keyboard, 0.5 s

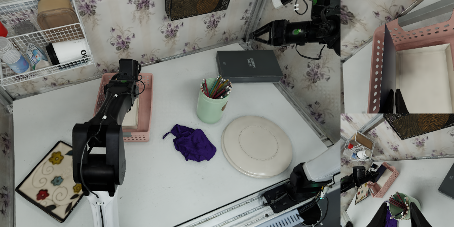R 263 441 588, -79 43 43, 61 53 58, 33. L -208 676 550, -44 72 53, 86 50 3, 2. Camera 779, 0 83 56, 100 0 0

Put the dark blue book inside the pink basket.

L> a1 s1 x2
